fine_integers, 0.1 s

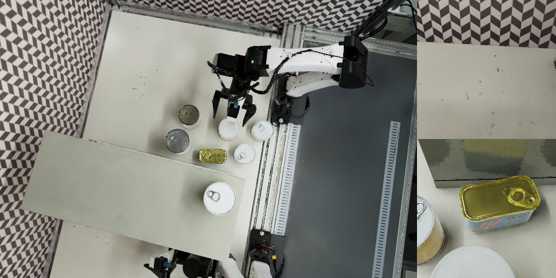R 199 -161 156, 10 80 -59, 99 -10 4, 95. L 379 316 121, 98 9 -16, 9 -100 0, 95. Camera 232 4 1038, 3 -9 -100, -98 -18 -1
19891,-16070,15605,-17465,-16091,-9239,9456,37947,31610,12053,-23485,-1007,-19939,9500

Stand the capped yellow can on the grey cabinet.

18600,-16722,13833,-16750,-16097,-8510,9468,37949,31614,12071,-23476,-1008,-19946,9500
